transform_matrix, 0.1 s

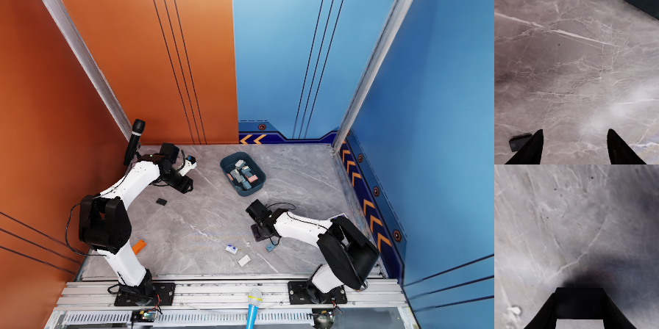R 223 -122 19, 28 10 -95, 36 -93 1, 43. L 392 210 119, 26 -19 -95, -54 -84 2, 63. Camera -126 -61 874, 64 0 -76, -1 -100 -1
right matrix: 0.888 0.361 0.284 0.223 0.347 -0.933 0.101 -0.122 0.301 0.009 -0.953 0.019; gripper: 0.043
left matrix: 0.798 -0.543 0.261 0.392 -0.510 -0.840 -0.187 0.210 0.320 0.016 -0.947 0.119; gripper: 0.063

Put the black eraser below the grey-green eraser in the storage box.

right matrix: 0.879 0.378 0.290 0.247 0.359 -0.926 0.116 -0.112 0.313 0.002 -0.950 0.078; gripper: 0.031
left matrix: 0.842 -0.451 0.294 0.382 -0.426 -0.892 -0.150 0.285 0.330 0.001 -0.944 0.096
